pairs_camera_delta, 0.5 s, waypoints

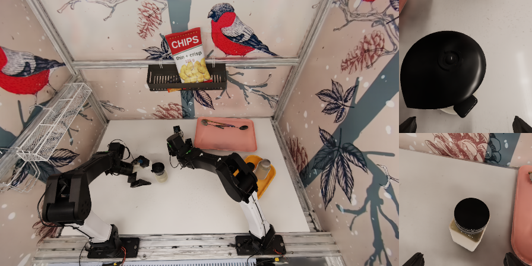R -109 54 969, -20 -27 94, 97 -20 15, 70. L -244 200 871, 75 34 57, 6 82 -57, 86. Camera 883, -1 -65 -76

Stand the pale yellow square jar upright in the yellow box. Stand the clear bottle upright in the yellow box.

R: position x=+3 y=-12 z=-9 rotation rx=+2.0 ry=+0.2 rz=+1.4 grip=-1 | L: position x=+1 y=-14 z=-8 rotation rx=-0.7 ry=+1.4 rz=-5.1 grip=+1
